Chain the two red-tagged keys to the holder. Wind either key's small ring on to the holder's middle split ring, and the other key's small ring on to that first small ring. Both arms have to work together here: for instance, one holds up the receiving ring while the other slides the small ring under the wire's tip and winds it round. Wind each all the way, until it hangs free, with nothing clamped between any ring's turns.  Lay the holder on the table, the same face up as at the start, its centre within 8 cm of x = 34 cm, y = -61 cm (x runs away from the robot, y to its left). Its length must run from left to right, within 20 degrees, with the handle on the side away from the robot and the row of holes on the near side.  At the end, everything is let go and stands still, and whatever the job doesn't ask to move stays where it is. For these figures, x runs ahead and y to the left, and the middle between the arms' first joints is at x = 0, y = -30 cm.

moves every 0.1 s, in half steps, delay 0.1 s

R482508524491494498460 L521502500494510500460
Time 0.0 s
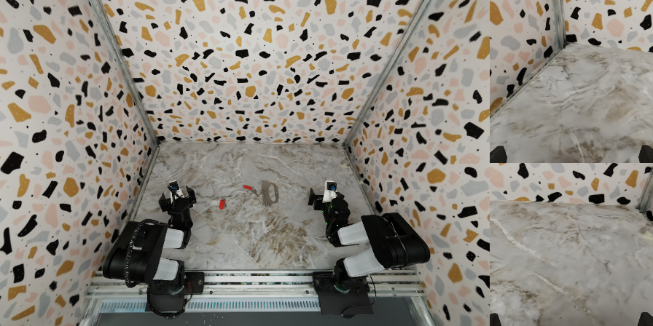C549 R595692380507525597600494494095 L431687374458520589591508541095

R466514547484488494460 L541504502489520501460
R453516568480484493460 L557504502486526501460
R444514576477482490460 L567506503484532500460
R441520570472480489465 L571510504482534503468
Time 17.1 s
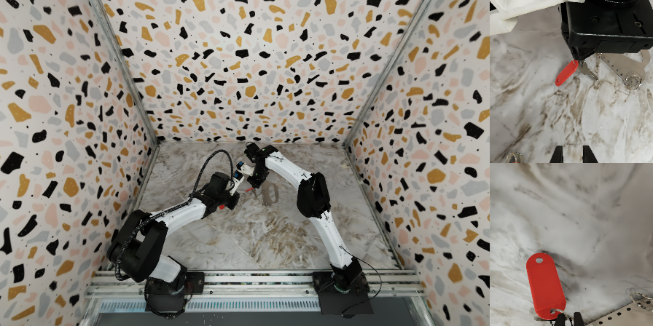C549 R518703392481598504554507584007 L499689372548568555579495438015

R471422485515474553500 L494474476484476494500
R469438483513472554500 L493474478483476495500
R465454482513470554500 L494472479483476495500
R459460483515470556500 L493470478483476495500
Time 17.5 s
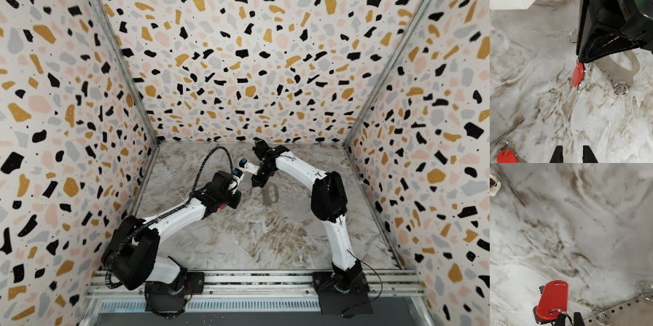C549 R517697388463593504544514588007 L500685370545570555583490445015

R459462483518470558500 L491472476483474495500
R461458481518470561500 L490474475483474495500
R459454483519468563500 L491474476483474495500
R458450484519468563500 L490472478483474495500
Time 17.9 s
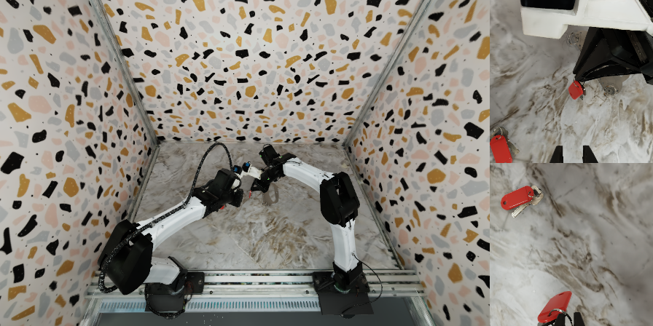C549 R515697383444583500530521593007 L501680367542572556588484455015

R459446483519468563500 L489472477484474494500
R460446478519468563500 L490472475484474494500
R465440477519468563500 L489476477484476497500
R467436474519468563500 L489480479486478498500
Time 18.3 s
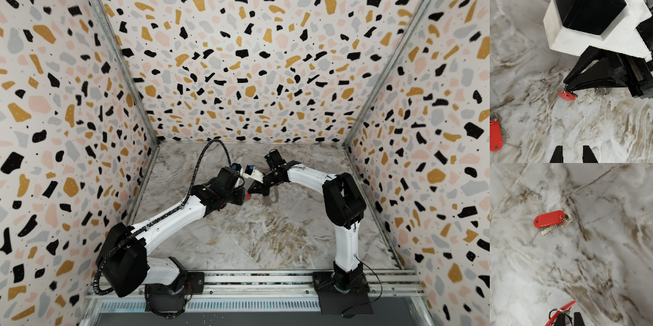C549 R511697380426567495514523596007 L502675365540573555591478465015

R469430472519468563500 L488490487487482499500
R471428469519466563500 L488502489489484501500
R473426468519466563500 L490510496493488502500
R477428469519468560500 L493514499495492503500
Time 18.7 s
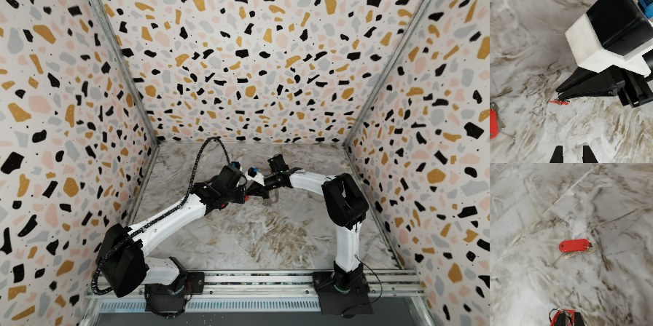C549 R508693376413548488498520598007 L502672364537575555592474472015

R484436475516474549500 L493514502496494504500
R487442478513478543500 L495516503496496504500
R492450479509480538500 L496516504496496504500
R494458476506480535500 L496516504
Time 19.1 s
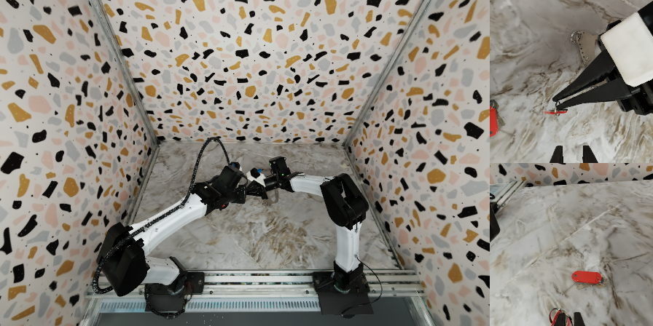C549 R505688373406530481484512598007 L502673364536575555593474474015

R496464478506482532500 L498514506
R497474482504484525500 L499514507
R499484486501488517500 L501516511
R502492489499492510500 L499514510
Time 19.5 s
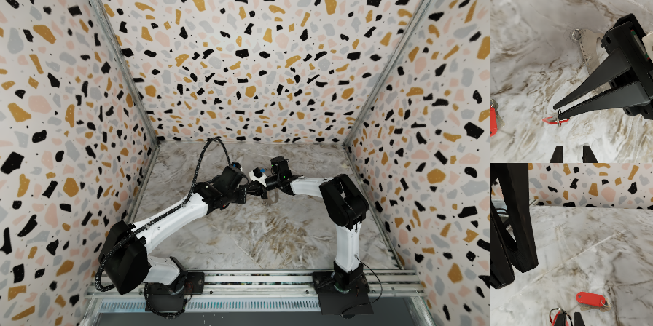C549 R504683371405519477478505597007 L503674364536576554593475474015

R504502490498494506500 L499512507
R504506490496494504500 L496508504
R504506490495494503500 L495508503
R504508493496496502500 L495508503
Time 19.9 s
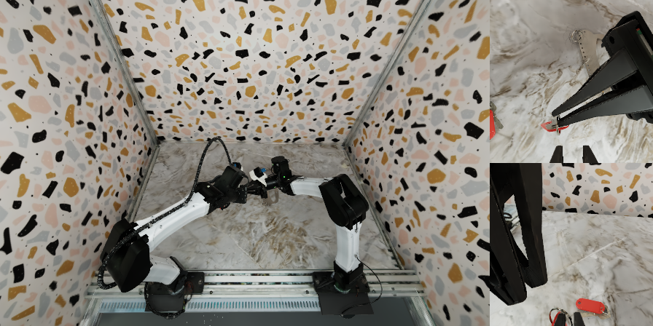C549 R503682371404516476476504597007 L503675365536576554593475474015

R502508494 L495508503
R503508497 L495508503
R503504500 L496508502
L496504502
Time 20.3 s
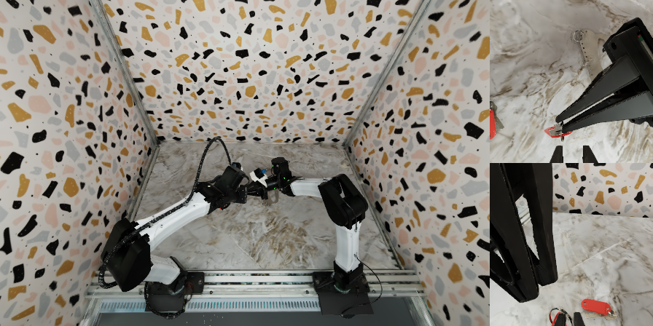C549 R504682370405515474474505596007 L503675365535576554593475475015

L497504500
L497504500
L499504499
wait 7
L499504499
hold
hold
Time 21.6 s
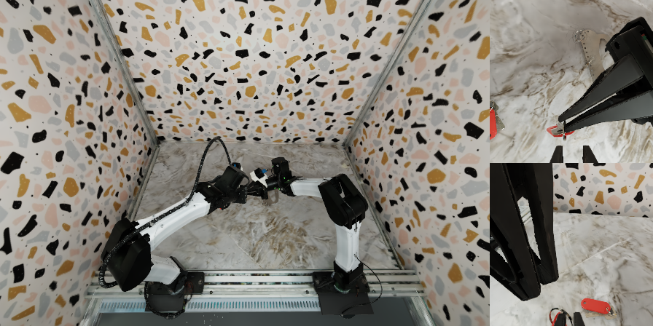C549 R504682370405515474474505597007 L503676365535576554594475475015

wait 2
L500502500
L500506503
L499510504
L500512506
L499510507
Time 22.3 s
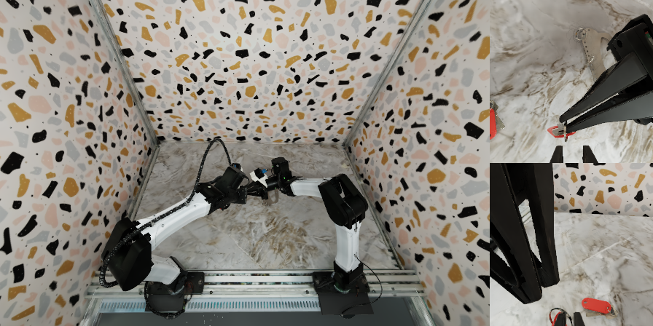C549 R504683370405515474474506596007 L503677365534577554594475475015

L499508507
L501508508
L502508510
L503508508
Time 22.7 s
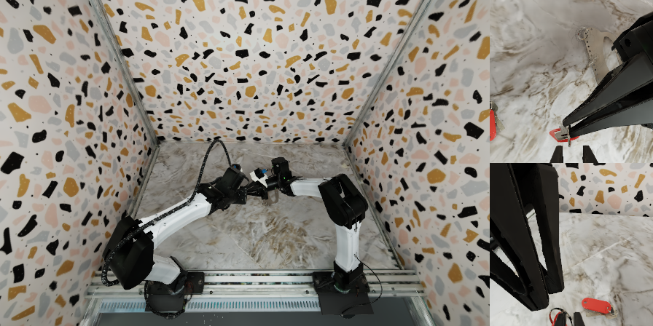C549 R504683370405515474474506596007 L503679366534577554594476476015

L505508510
L505504507
L502502504
hold
